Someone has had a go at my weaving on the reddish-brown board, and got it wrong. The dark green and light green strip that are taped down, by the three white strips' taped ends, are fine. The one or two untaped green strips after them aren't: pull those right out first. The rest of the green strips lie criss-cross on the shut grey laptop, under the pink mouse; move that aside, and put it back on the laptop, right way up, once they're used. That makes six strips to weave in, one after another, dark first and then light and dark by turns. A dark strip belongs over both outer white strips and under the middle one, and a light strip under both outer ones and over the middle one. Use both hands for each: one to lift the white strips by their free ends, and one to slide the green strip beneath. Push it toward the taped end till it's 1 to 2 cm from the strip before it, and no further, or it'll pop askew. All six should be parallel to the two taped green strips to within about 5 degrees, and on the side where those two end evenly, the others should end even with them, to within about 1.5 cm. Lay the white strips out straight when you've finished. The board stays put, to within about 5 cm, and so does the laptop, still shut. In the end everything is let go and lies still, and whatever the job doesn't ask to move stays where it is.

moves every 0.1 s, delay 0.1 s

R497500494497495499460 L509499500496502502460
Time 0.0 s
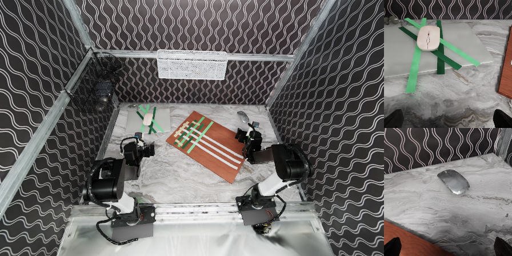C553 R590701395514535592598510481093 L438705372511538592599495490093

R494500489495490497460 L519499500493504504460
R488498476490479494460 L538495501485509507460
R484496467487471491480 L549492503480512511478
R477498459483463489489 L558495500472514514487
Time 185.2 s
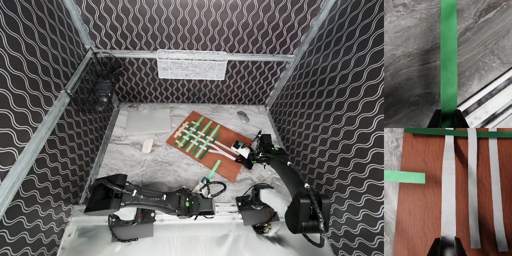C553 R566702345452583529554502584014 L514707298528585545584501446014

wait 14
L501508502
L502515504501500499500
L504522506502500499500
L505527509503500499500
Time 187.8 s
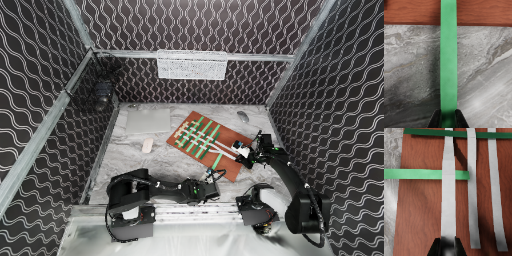C553 R566701346452583530554501584014 L523715315529582549586500449014

R507526494 L514505511497504502500
R508536491 L509505504498504502500
R506535490 L503507500499503503500
R502530493500497501500 L502507499499503503500
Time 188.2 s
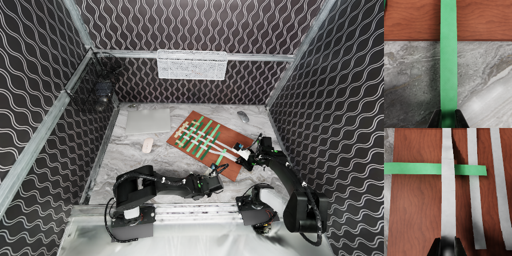C553 R569708345454583531556500583014 L527715319530583548585499448014

R499523495501496502500 L502507500499502502500
R498519496501497502500 L502507500499502502500
R498516495501497502500 L502505500
R497513495500497502500 L502502501
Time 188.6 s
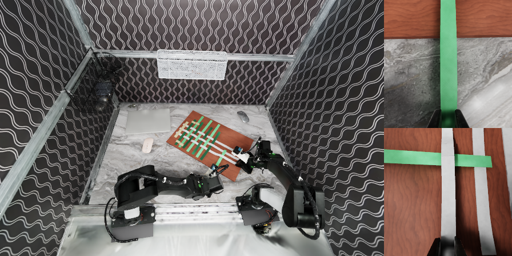C553 R570714345454583531555500583014 L527717318529584547584501446014

R497510495500498502500 L502499501
R497508495499498503500
R497507494499498503500
R497506493499498503500
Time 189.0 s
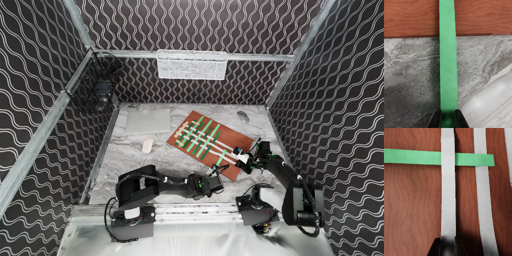C553 R570716345454583531555499584014 L527717318529584546584501446014

R496506492499498502500
R496506492498498502500
R496505492498498502500
R496503492498499502500
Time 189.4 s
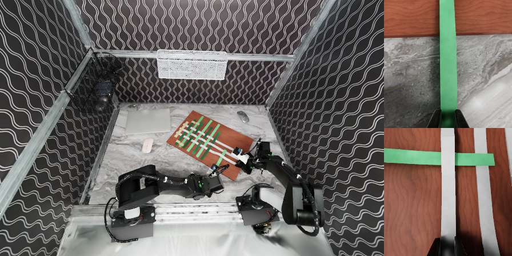C553 R570716345454583532555498584014 L527717318529584546584501446014

R496503492497499502500
R496502493497499502500
R496501493497499502500
R496501493497499502500
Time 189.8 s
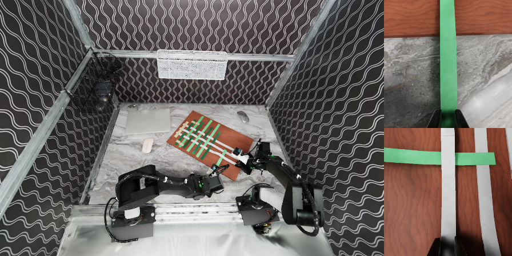C553 R570717345454582533555498584014 L527717318529584546584501446014

R497501494497499502500
R497501495
R498501495
R498501496
R499501497
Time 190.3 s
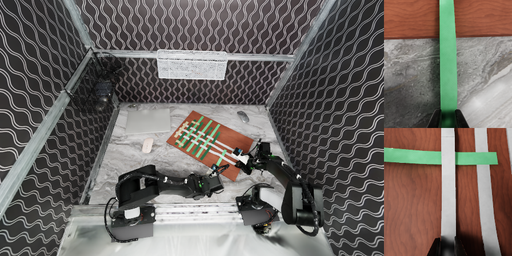C553 R570717345453582531555499584014 L528717318529584546584501446014

hold
hold
hold
hold
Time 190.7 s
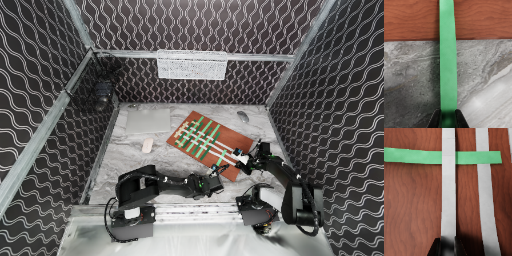C553 R570717344452582530554500584014 L528717318529584546584500446014

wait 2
R500500501500500500521
R500500501500500500521
R501500502501500499513
R503499505
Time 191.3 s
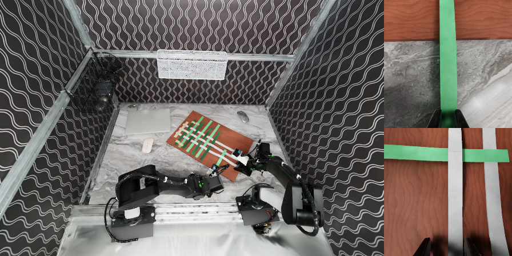C553 R569717342451582528554503584034 L528717318529584546584500446014

R503499505502501498500
R503499505
R503491506
R503483505
R507480511
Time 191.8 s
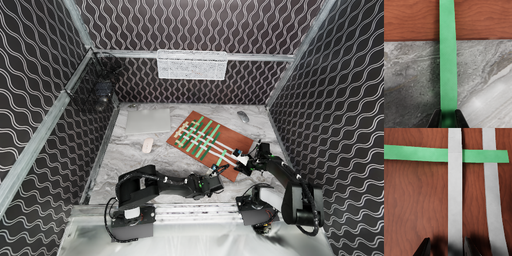C553 R569717342451582528554503584034 L528717318529584546584500446014

R512479517
R521487527
R528494533
R529496538
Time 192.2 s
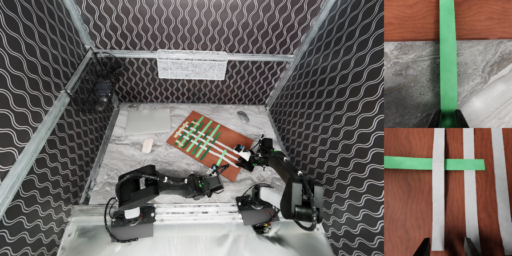C553 R573713348452583529555502584034 L528717318529584546584500446014

R527494539503497500500
R520497532505496500500
R514502524505497500500
R507508513504498501500
